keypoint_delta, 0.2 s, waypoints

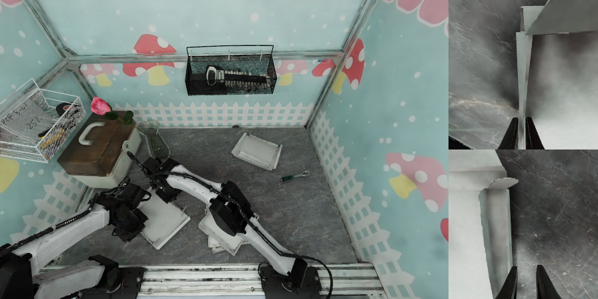R -223 752 348, -15 98 12, 61 -1 79, 19. L -332 770 206, 0 100 -2, 60 2 80, 6. Camera 796, 0 78 62, 100 0 0

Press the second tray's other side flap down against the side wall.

R496497491501500504496500497 L500500500497500496503500504
